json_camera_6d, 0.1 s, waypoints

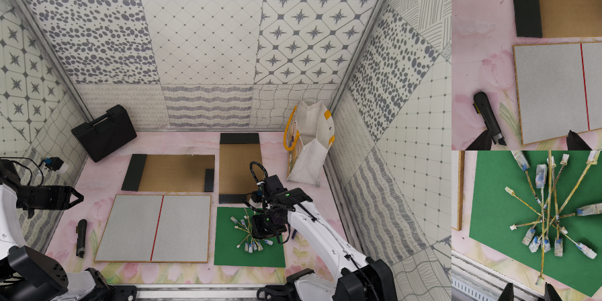R 107 275 784, -32 61 72, 91 -1 41, 27. L -480 149 739, 25 22 94, 97 -5 -24, 63. Camera 896, 0 -63 -77
{"right": {"position": [0.107, 0.275, 0.784], "rotation": [-0.258, -0.790, 0.556, 0.912, -0.010, 0.409], "gripper": 0.027}, "left": {"position": [-0.480, 0.149, 0.739], "rotation": [0.007, -0.973, 0.230, 0.969, -0.050, -0.240], "gripper": 0.063}}

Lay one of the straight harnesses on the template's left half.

{"right": {"position": [0.107, 0.293, 0.796], "rotation": [-0.240, -0.736, 0.633, 0.917, 0.042, 0.397], "gripper": 0.026}, "left": {"position": [-0.480, 0.150, 0.739], "rotation": [0.005, -0.974, 0.228, 0.970, -0.050, -0.237], "gripper": 0.062}}
